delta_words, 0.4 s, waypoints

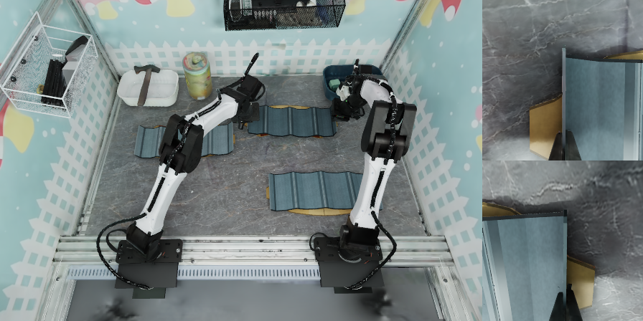R 342 870 657, -23 95 20, 97 24 -5, 1. L 10 871 669, 15 89 43, 99 -14 -6, 1. Camera 902, -2 88 48, 100 2 0

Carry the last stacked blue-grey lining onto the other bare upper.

R right 1 near 1 tipaway 0 open 41 L left 1 down 1 near 1 tipaway 0 open 41
